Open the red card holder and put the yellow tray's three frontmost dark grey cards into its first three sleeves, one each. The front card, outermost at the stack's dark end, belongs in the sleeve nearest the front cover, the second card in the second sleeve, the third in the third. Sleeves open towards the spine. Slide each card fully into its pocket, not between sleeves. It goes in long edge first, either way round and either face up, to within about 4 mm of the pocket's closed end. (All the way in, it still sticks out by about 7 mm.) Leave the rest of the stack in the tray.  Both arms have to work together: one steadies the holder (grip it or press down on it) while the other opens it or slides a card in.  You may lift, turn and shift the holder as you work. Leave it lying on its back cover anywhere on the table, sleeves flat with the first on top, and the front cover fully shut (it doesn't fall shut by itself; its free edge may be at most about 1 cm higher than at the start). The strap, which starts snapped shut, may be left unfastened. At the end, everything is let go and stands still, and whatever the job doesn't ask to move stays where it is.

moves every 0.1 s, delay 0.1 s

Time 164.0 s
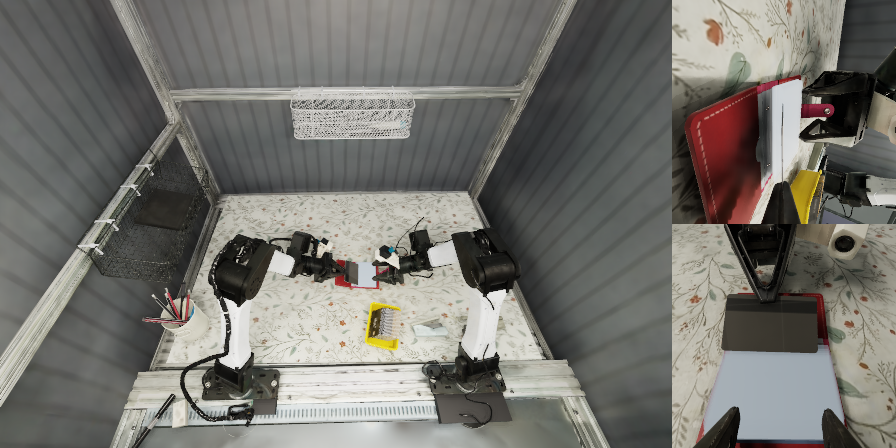C550 R526713377412548506506500600052 L502709374590542505542409500000

R501515495498500495500 L501493504
R502515495497501495500 L500494503
R502515495497501495500 L500495502
R501515495497501495500 L500496501
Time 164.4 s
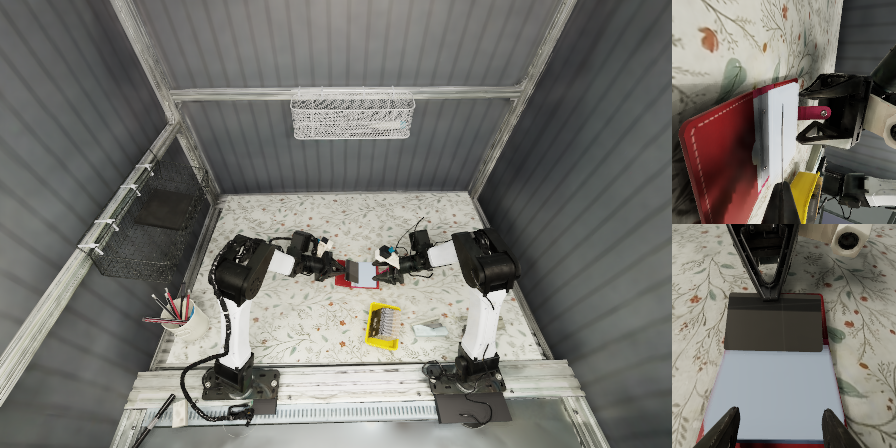C550 R526713377412548506506500600052 L502708375591542506542409500000

R501515495498500495500 L500496501
R502515495498500495500 L500496501
R502514495498501495500 L500496501
R501515495497501495500 L500496501
R502515495497501495500 L500497501
R502515495498501495500 L499497501
R502515495498500495500
R502515495497501495500
R502515495497501495500
R502515495497501495500 L499500500
R502515495497501495500 L499501500
R502515495497501495500 L500502500
R502515495497501495500 L500503500
R501515495497500495500 L500504500
R501515495498500495500 L499506500
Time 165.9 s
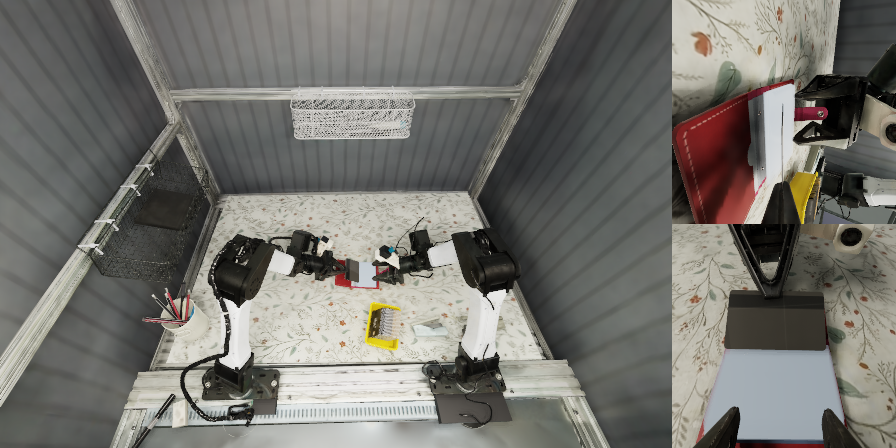C550 R526713377412548506506500600052 L503707375591541506541409499000

R502515495498501495500 L499506500
R502515495498501495500 L499506499
R502515495497501495500 L499507499
R502515495497501495500 L499507499
